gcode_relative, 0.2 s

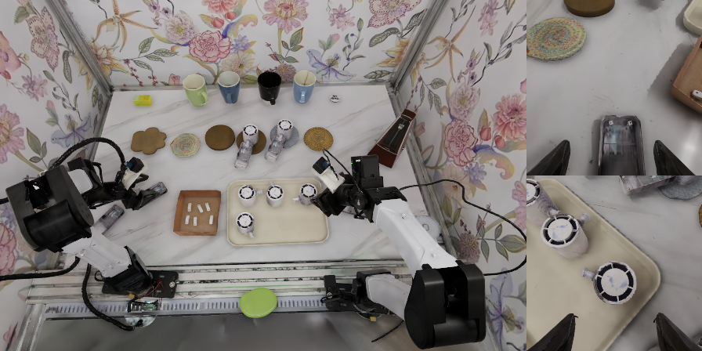R 266 -187 98, 41 48 -77, 76 -65 0, 71. L 285 343 40, 51 -61 -61, -75 -66 3, 69. Camera -137 -41 878, 50 3 -87, 7 -100 0

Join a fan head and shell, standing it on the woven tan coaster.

T1 G91 G1 X0.0 Y0.0 Z0.0 A0.0 B0.0 C0.0 S71.8
T2 G91 G1 X0.3 Y0.1 Z-0.2 A0.2 B0.1 C0.3 S69.9
